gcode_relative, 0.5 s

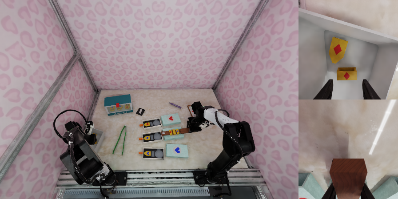R 292 -227 50, -2 21 -98, -99 -12 0, 34. L 220 461 53, 28 -1 -96, -2 -100 0, 45. Camera -112 66 893, 64 0 -77, -1 -100 0

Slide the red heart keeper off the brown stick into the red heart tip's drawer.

T1 G91 G1 X0.0 Y0.0 Z0.0 A0.0 B0.0 C0.0 S0.0
T2 G91 G1 X5.6 Y-50.0 Z41.3 A-1.5 B-1.6 C-7.6 S44.8
